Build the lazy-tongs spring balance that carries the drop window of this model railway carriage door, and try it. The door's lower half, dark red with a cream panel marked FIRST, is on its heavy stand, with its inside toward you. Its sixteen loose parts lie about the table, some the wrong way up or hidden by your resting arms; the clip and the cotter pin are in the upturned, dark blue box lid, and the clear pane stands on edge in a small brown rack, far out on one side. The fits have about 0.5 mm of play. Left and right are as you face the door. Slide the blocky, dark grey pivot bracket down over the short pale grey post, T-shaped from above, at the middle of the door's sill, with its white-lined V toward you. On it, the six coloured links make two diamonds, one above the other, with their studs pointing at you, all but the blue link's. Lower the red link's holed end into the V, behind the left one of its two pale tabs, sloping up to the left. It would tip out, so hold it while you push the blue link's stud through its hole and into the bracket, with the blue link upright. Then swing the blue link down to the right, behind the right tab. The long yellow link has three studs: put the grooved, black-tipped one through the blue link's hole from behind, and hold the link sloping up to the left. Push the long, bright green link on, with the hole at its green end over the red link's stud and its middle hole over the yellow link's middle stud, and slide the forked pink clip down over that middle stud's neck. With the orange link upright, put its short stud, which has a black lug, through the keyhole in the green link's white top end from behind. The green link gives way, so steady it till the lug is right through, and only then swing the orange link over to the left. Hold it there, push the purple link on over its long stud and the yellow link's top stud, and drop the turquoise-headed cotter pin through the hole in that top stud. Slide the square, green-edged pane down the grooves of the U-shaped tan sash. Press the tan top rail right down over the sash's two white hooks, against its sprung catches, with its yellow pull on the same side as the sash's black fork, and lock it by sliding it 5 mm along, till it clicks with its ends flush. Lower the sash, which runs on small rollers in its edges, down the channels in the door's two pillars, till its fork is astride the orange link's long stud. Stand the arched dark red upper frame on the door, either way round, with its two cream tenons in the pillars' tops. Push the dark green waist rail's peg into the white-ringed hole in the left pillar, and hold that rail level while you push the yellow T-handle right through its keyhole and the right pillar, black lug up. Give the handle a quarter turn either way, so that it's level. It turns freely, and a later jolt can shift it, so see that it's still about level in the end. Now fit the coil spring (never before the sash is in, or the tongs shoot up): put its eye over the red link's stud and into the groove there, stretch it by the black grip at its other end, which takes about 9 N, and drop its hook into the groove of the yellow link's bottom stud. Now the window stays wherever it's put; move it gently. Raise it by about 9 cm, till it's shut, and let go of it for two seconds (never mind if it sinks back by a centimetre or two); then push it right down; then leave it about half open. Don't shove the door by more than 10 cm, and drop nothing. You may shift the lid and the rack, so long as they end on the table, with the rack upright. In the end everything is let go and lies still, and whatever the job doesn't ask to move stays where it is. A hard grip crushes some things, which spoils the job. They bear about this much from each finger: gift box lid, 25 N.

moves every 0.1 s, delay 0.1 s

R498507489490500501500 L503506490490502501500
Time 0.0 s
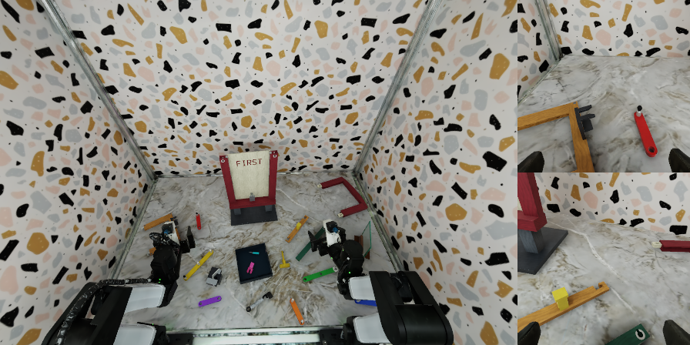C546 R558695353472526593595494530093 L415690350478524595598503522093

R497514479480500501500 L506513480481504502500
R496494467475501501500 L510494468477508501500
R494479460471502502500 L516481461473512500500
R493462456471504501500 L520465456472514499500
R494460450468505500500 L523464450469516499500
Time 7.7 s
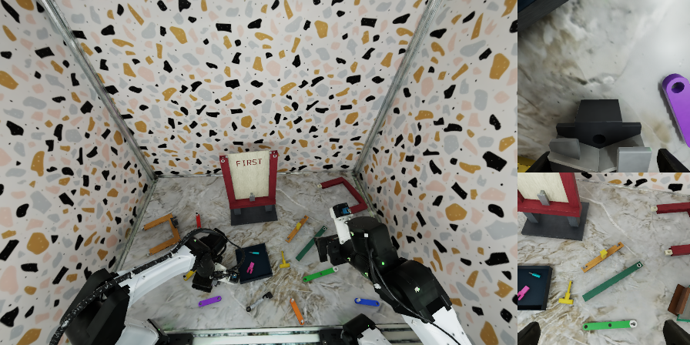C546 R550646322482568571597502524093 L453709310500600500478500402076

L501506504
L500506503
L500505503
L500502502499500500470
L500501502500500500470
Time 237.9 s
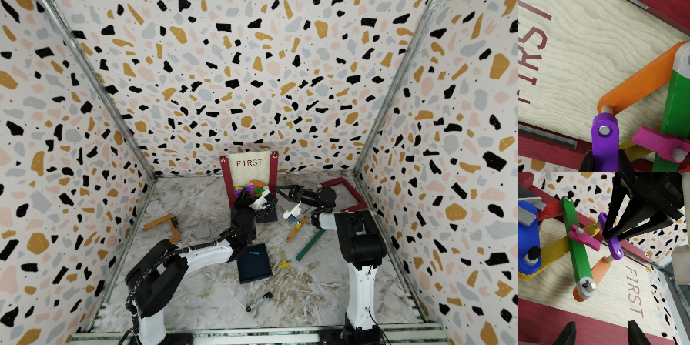C546 R514663379404486524499416446039 L485662376491502600545589502016

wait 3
L500500500
L500500501
L500500502498500500490
L499500503
L500500503
L500500504498501500490
L500500505497501500490
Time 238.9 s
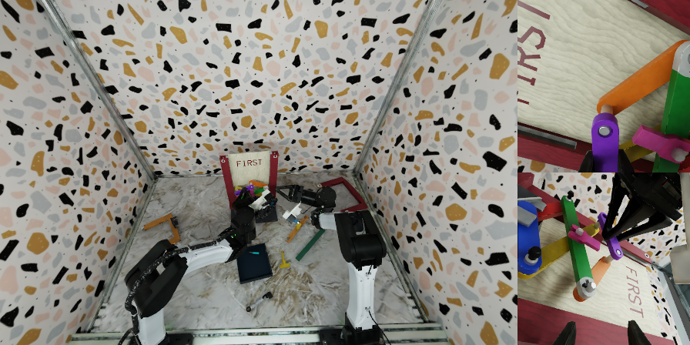C546 R514663379404486524499416446039 L485662376491502600544590502016

L500500506497501500490
L500500506497501499490
L500501506497500499490
L499500506497500500490
L499500506497500500490
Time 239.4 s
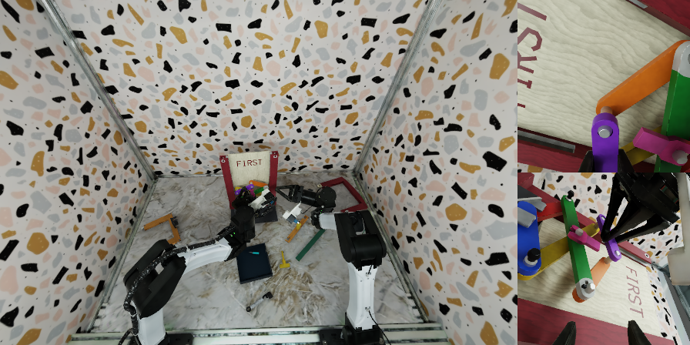C546 R514663379404486524499416446039 L485662377492504600544590500016

L499501506497500500490
L499501507497500500490
L499501507496500500490
L499501507496500500490
L499502508496500500490
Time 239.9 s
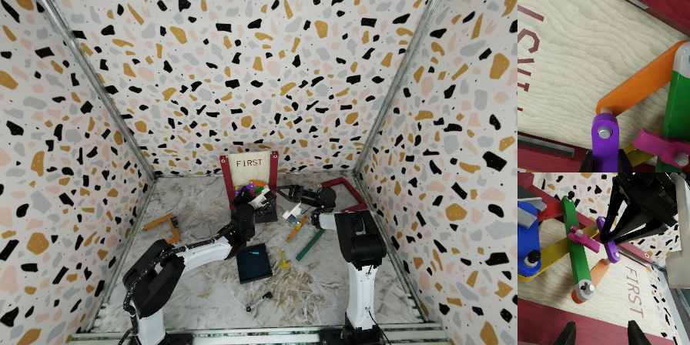C546 R514663379404486524499416446039 L485662378493506600544590498016

L499502508497501500490
L498502508497501500490
L500500500500500500490
hold
hold
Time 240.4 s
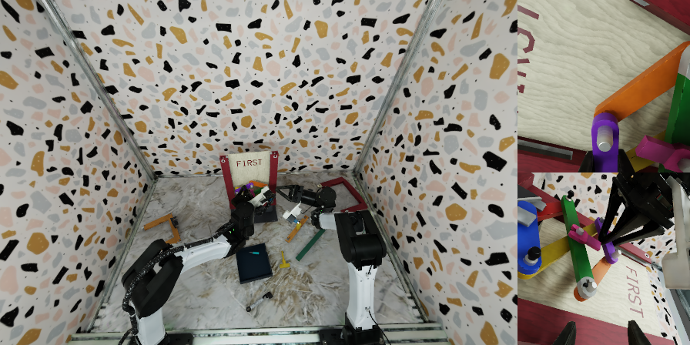C546 R514663379404486524499416446039 L485662379493508599544589496016

hold
L501499499
L500499500
L500499501
L499500502500500500490
L499500503
L500500504499500500490
L501500504
L501500505
L501500505498501499490
L501500506
L501500506
L500500507
L500500506
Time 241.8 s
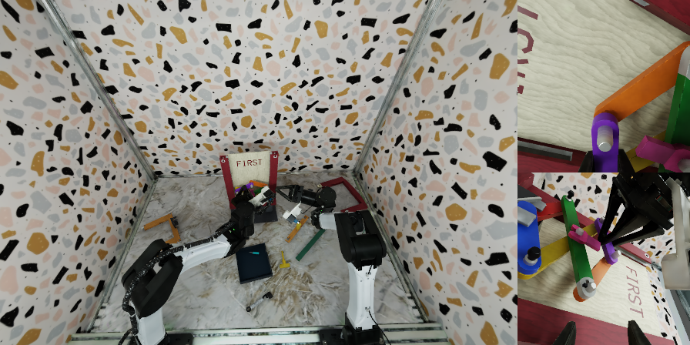C546 R514663379404486524499416446039 L485662379494508599544589496016

L500500506
L501500505
L501500505
L501500504
L500501503
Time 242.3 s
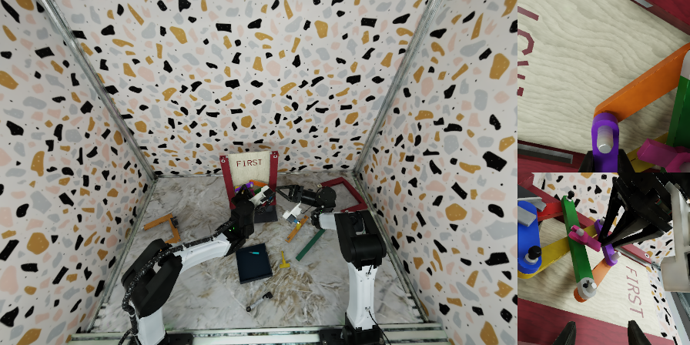C546 R514663379404486524499416446039 L485662380494509599545589495016

L500502502
L500502502
hold
hold
hold
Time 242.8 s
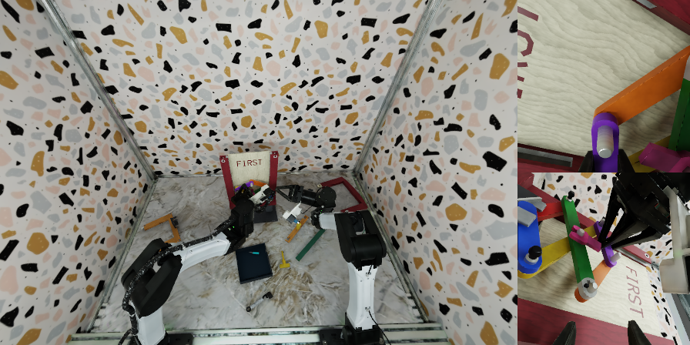C546 R514663379404486524499416446039 L485662380494509599546589494016

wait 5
L501499499
L502498499502500500490
L502497499504500500490
L502496498506500499490
L502496497507500500490
L502496496508501500490
L502496495509501500490
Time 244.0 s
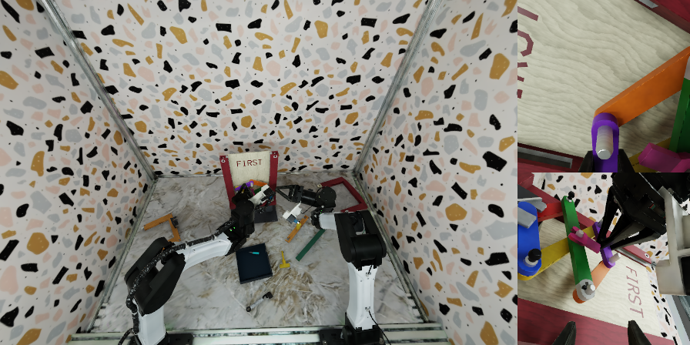C546 R514663379404486524499416446039 L485662381493506600545589498016

L502496494509501500490
L502497493509501500490
L502497492508501500490
L502498492508501500490
L502499492507501500490
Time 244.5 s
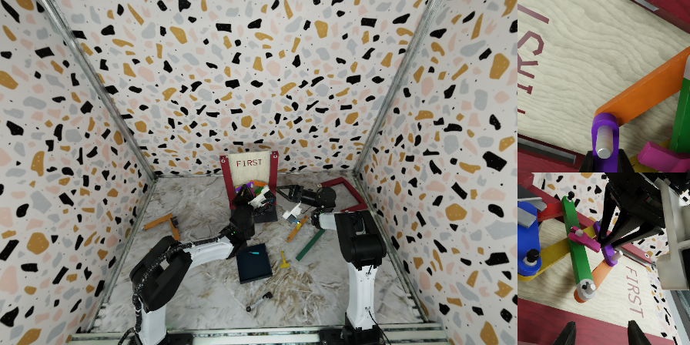C546 R514663379404486524499416446039 L485662380493498600545589505016

L502500492505501501490
L502501492504501501490
L502501493503501501490
L502501494
L502501495
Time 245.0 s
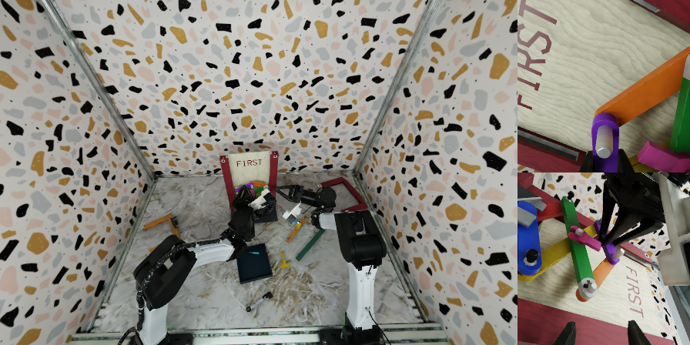C546 R514663379404486524499416446039 L485662379493493599544589510016

L502501495
L501501495
L501501496
L501501497
L501501498
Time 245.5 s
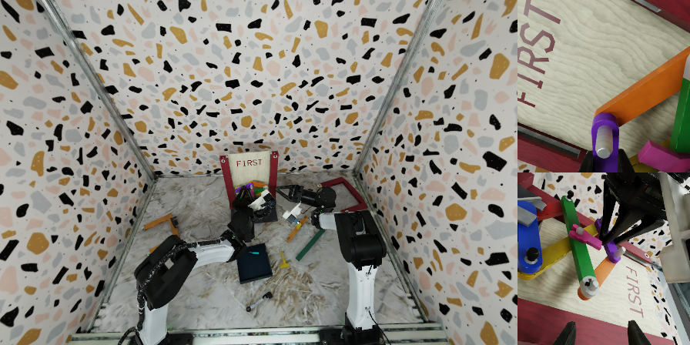C546 R514663379404486524499416446039 L485662379493491599545589511016

L501501498
hold
hold
hold
L501500500499500500514
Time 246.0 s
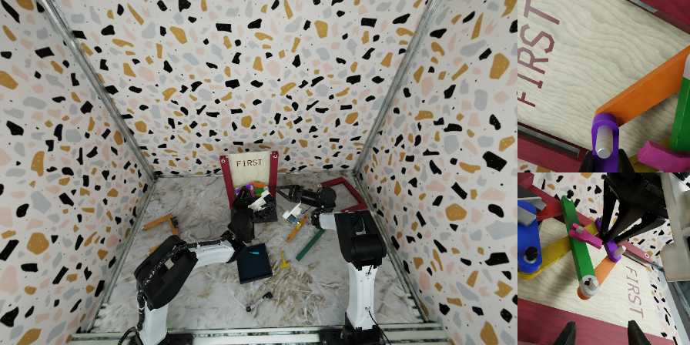C546 R514663379404486524499416446039 L485662378493491599544589511016

L500500500499500500508
L501500500499500500505
hold
hold
hold
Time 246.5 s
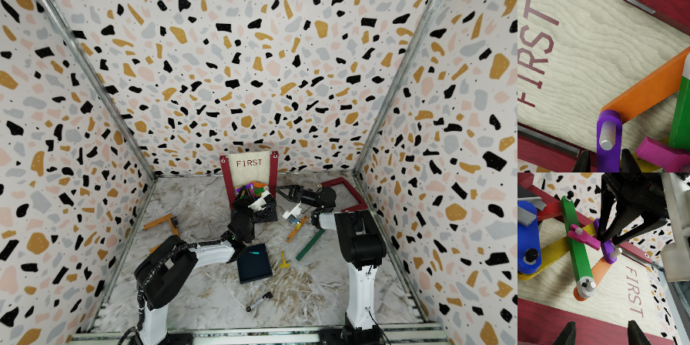C546 R514663379404486524499416446039 L485662378493491599544589511023

hold
L499498500
L499497500
L499497500
L499496500
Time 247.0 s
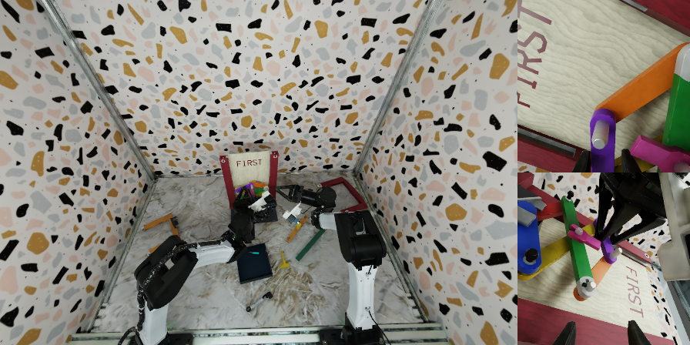C546 R514663379404486524499416446039 L485663378493493600543590509023

L499496500
L499496500
L499496500
L499497500
L500497500
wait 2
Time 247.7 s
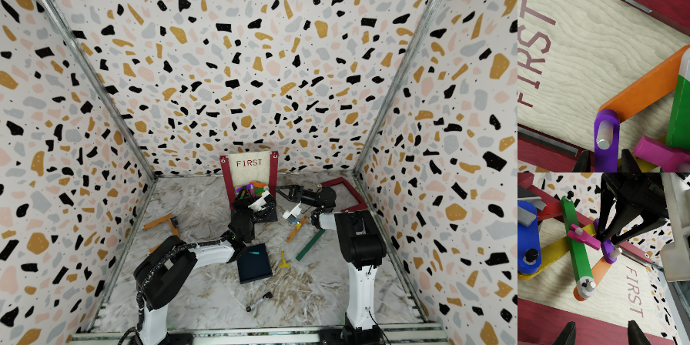C546 R514663379404486524499416446039 L485663378493492599544589510023

hold
R503501498493501502500
R506502496485503504500
R512506490472506507500
R517507487462509508500
R522509485455512510500
R523511486450514510500
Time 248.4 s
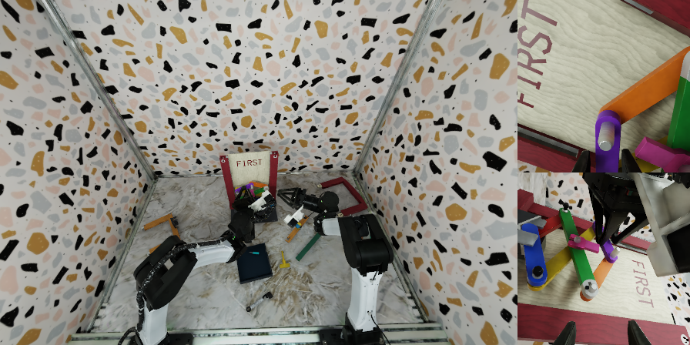C546 R517665375406488532501405469039 L485662378493492599544589510023

R524517485447515511500
R524522484445516511500
R525526482445518511500
R525530480444519511500
R525531478444520510500 L500500496
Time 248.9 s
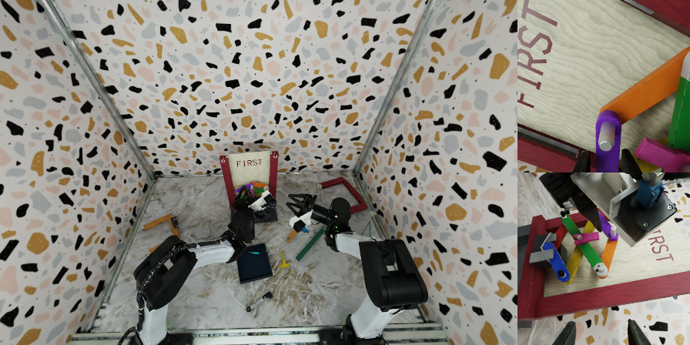C546 R525665367415502552512404524039 L485662378493492599544589510023

R526533476443521510500 L500500493
R526535473443522510500 L501502483
R527539469443523510500 L501507474499501501500
R527540466443525509500 L503520466492505508500
R527539464444526509500 L505530463486508513500
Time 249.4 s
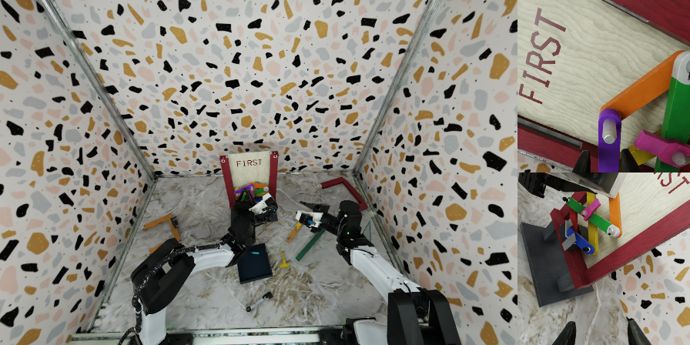C546 R535668359430528566535433566039 L486662373495493600544589509023

R526533464446528507500 L505544463475514521500
R527526464449529506500 L505559463466519526500
R527522463451530505500 L503568463457521528500
R526522460452531504500 L502575460451522529500
R527521459453532502500 L501576457447520528500
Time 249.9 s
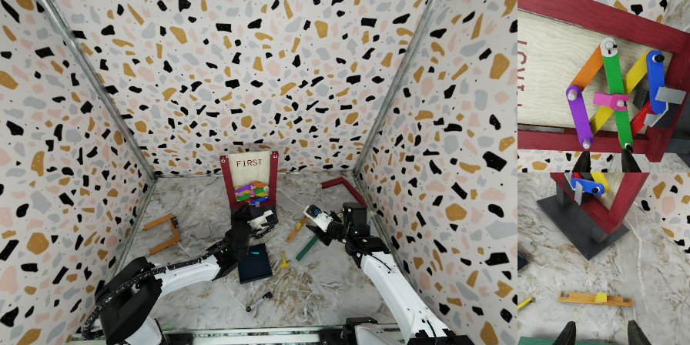C546 R545674348449561561563477574039 L488669360511521597524594477023

R527520458454533500500 L501571455445518525500
R528518457455534498500 L497565452443514522500
R528519456456534496500 L494563448441511521500
R528520455456535493500 L492567447439507521500
R528518454458535491500 L487570446437504523500
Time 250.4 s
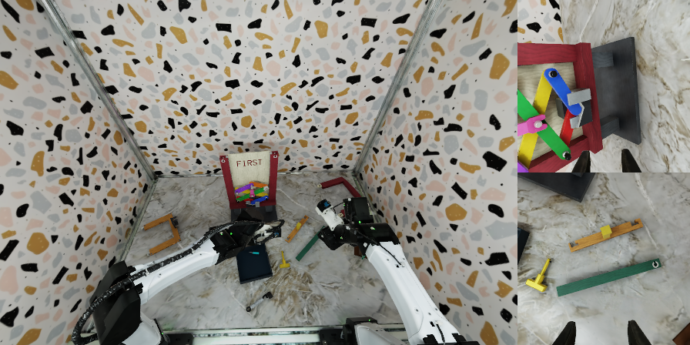C546 R556677337473587541589506546039 L493678348520571568497570428023

R527515457461533489500 L485566448439500522500
R525513459464531488500 L486557450442498521500
R519510467471524490500 L488546460454496516500
R514508474477517492500 L490539468464496513500
R508505481485510495500 L487529473474497510500
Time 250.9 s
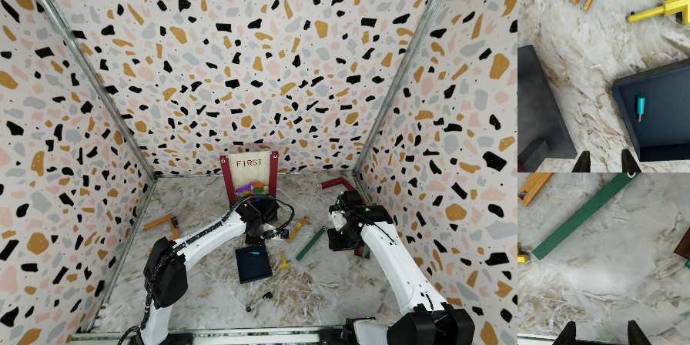C546 R565680326495599511600504508039 L497692341507598519489520403023

R503503486490505498500 L487522479482498508500
R500502490493503499500 L486519483486498507500
R499502493495501500500 L487518486489498506500
R499502494495501500500 L489518489490499506500
R498502495495500501500 L489518490490499505500
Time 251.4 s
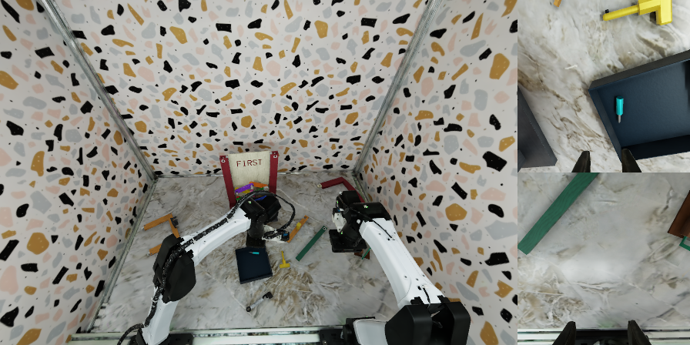C546 R567681324499600504600501501039 L496694337504600508490509401023

R498501495496500501500 L491517491492499505500
R498501497 L494511494494500503500
R498500498 L497505496497500502500
R498500499 L498502497
hold
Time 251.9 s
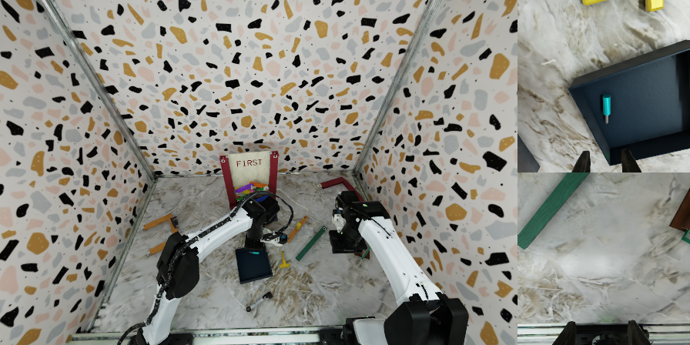C546 R567681323499600500600501500039 L494698335500600501491501400023

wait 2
L501506502501500499500
L501512504
L501523505502500499500
L502529506502500498500
L503526506503500498500
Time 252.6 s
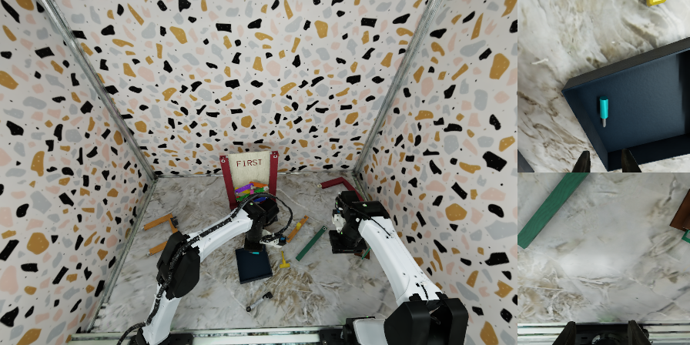C546 R567681322499600500600501501039 L493701335499600500491499400023

L504523506503500498500
L505519506503501498500
L504519505502501498500
L503517504
L502515503
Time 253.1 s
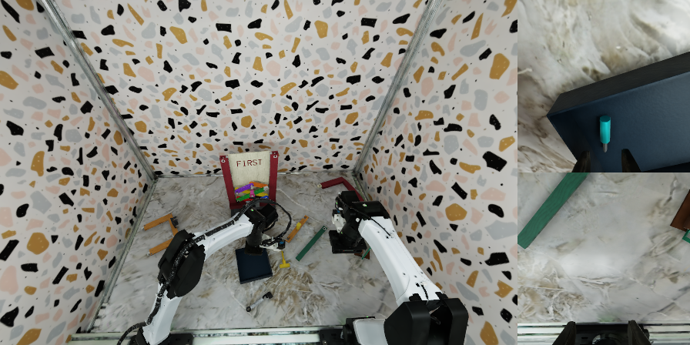C546 R567681322499600500600501501039 L493710335500600500491500400023

L502513503
L502512503
L501512502501500500500
L501510502
L501509502
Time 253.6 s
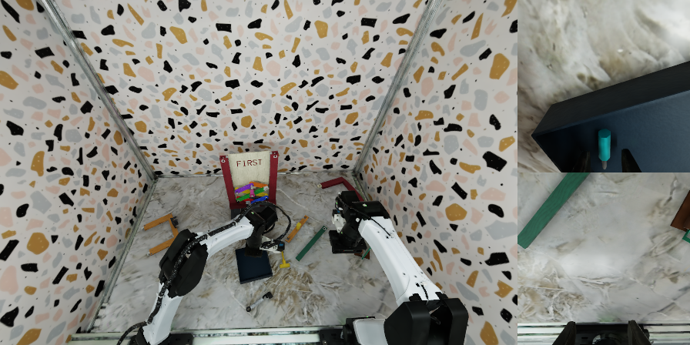C546 R567681322499600500600501500039 L493714335499600500492500400023

L500509502
L500507502
L500506502
L500505502
L500504502
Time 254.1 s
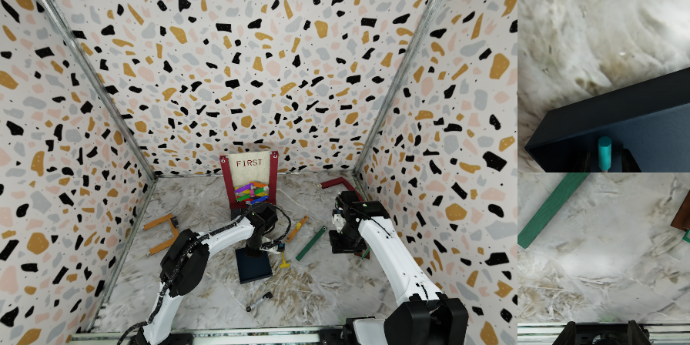C546 R567681322499600500600501500039 L493715335499600500492500400023

L500504502
L500504501
L500504501
L500503501
hold
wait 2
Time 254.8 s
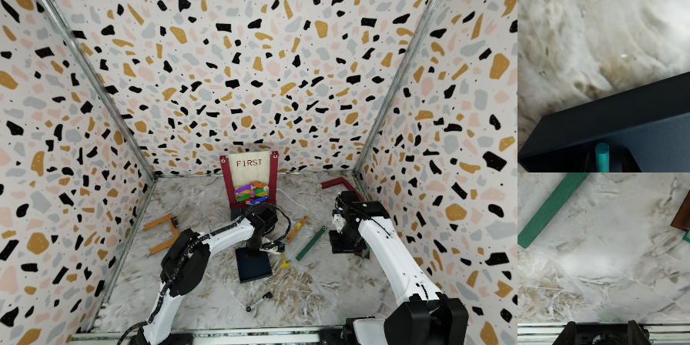C546 R567681322499600500600501501039 L493716335500600500492500400023

hold
L499500500500500500477
L499499501500500500477
L499499501500500500492
L499499501500500500493
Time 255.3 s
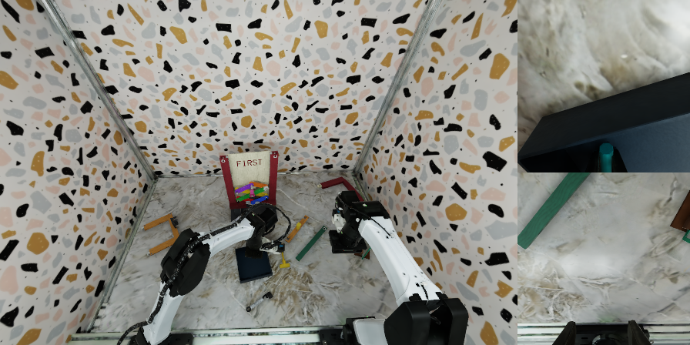C546 R567681323499600501600501501039 L493716335500600500492500400008

L499499501500500500493
L499499501500500500493
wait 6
R490499510507498503500 L500495499
R481499520513496507500 L500490498500501501493
R464496533524492514500 L500478499501500500493
R452492541532490519500 L500465501501499499493
R441486547539487523500 L502452506507494493493
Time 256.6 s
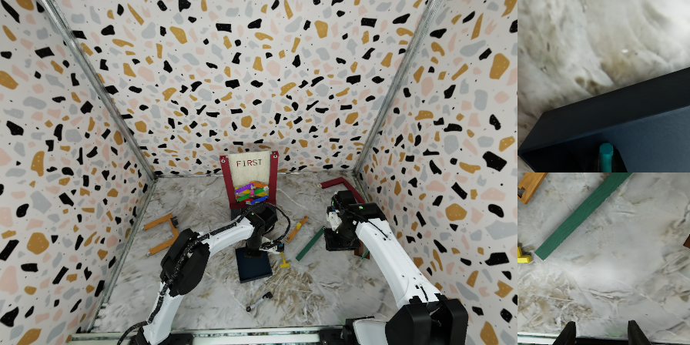C546 R560682327492599511599508507039 L493715335499600500492500400008

R436481553543484525500 L502442510512489488493
R434478554544482526500 L498437514519481480493
R434474555545481526500 L497438518525474473493
R434469554546478526500 L495444522528470470493
R434464552547477526500 L497445527530468468493
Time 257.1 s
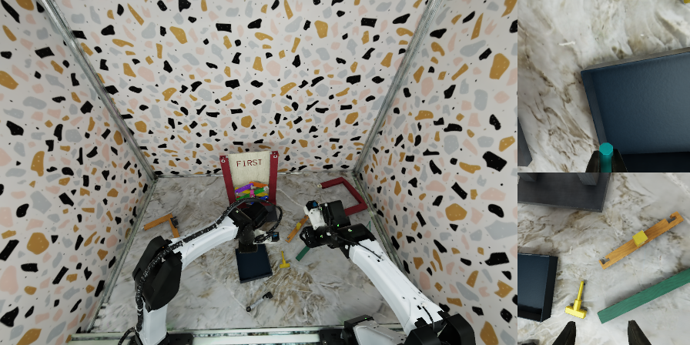C546 R537683341460580544590526534039 L488699337512598516509515402008

R435461549548474525500 L500444532532467466493
R435463545548473524500 L499442533533466465493
R438465540548472522500 L499438534534466464493
R439464536548471521500 L499434534535466463493
R443465532546472519500 L499431535536466463493
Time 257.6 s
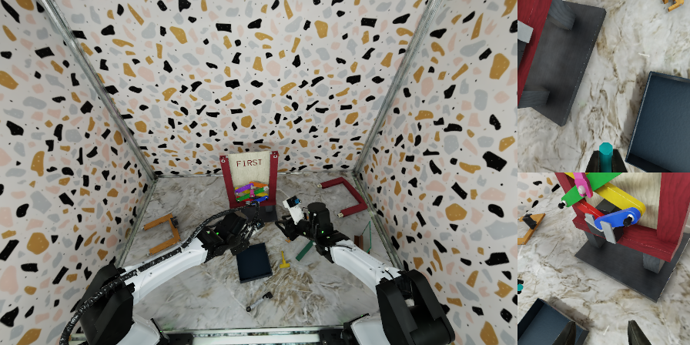C546 R514682357427543553567527569039 L483687343526580554552536422008

R447467529544473517500 L498429534536466462493
R458465525538479514500 L497427532536466462493
R468466520532484512500 L496425530537467461493
R482469509524490508500 L494424528537467461493
R490476503516494505500 L492425526537467461493
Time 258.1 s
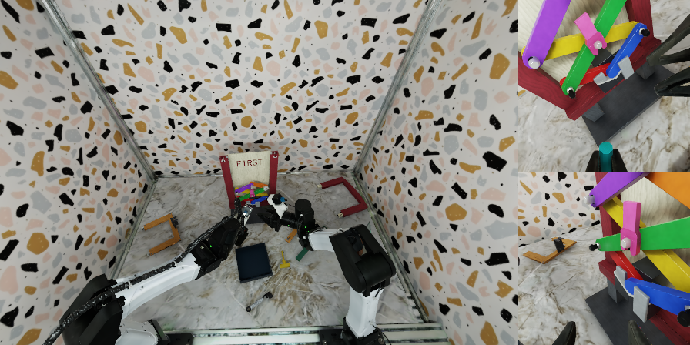C546 R497683367410515541543510590039 L479673353519545587586535463008

R496481500511497503500 L493434525534468463493
R498485501509498502500 L493444522531470465493
R498486501508499502500 L496453517526477471493
R499487502507499502500 L500454513522483475493
R499488502506499502500 L501459505517490481493
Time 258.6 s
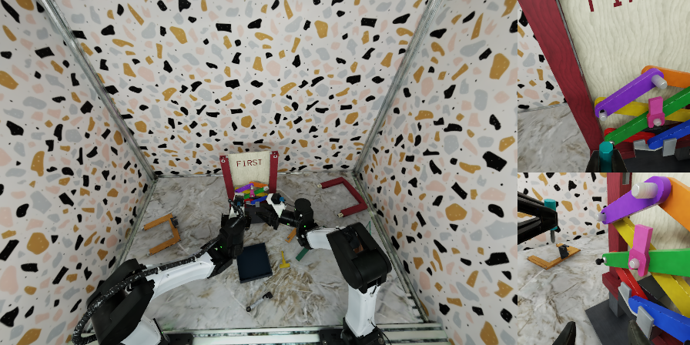C546 R495680367408510539539505592039 L478662364494513599599515504008

R499490502505500502500 L503466500512495485493
R500494501504500501500 L503474497509498488493
R500498501 L505478496507499490493
L506480497506500491493
L507481497506500492493
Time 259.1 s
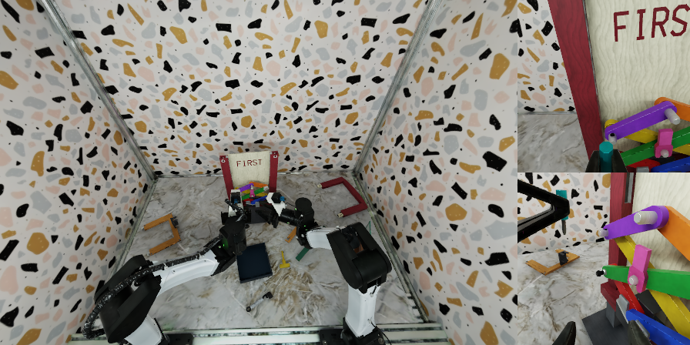C546 R495677368408506538538500592039 L477657365488506599599506512008

R500502500 L506483497505501493493
R500502500 L503489498503500496493
L501495499
L500497500
L500498500
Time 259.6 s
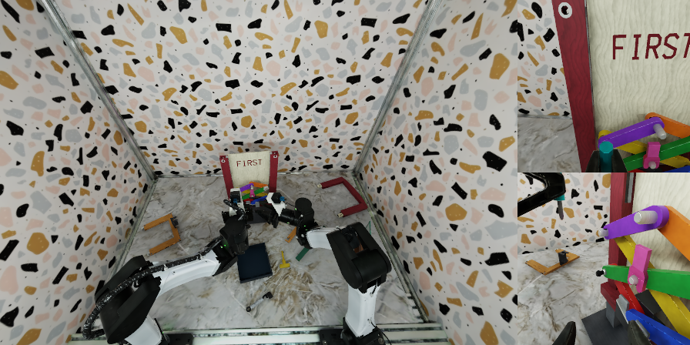C546 R495677368408506538538500592039 L478653365488502599599499512008

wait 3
L498500505
L497501511
L496501518
L497504522
L498509522
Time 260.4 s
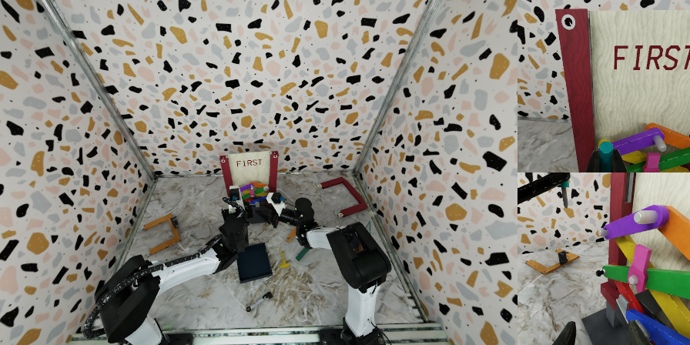C546 R495677368408506538538500592039 L478650367487500599599497513008

L500512517498502503493
L501512514498502503493
L500511513498502503493
L500509514498502502493
L499509514498502502493
